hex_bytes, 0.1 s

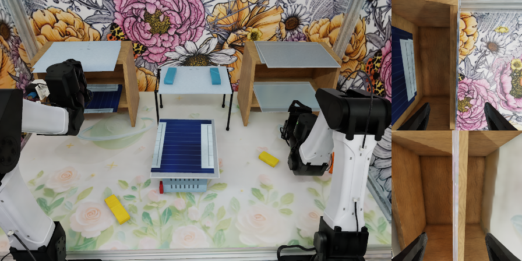R 340 556 730, 16 3 99, -1 100 -2, 71. L -350 410 714, -28 3 96, -2 -100 2, 71. Camera 664, 1 66 75, 100 -2 0

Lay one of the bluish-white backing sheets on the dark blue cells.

7FD7FB8038008008003908008008008008008003AA
